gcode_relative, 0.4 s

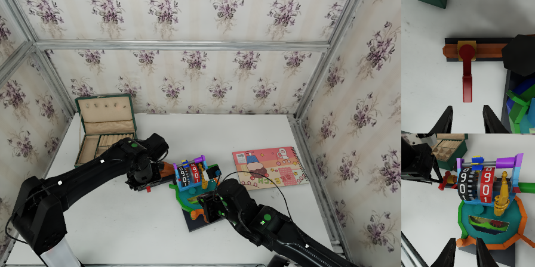R 211 -84 175, 57 56 -61, 52 -81 -26, 24. L 291 116 115, 17 6 -98, 35 -94 0, 36. Camera -113 -62 867, 65 -1 -76, 0 -100 2

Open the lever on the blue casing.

T2 G91 G1 X2.4 Y0.7 Z-19.0 A-0.2 B0.5 C0.0 S36.2
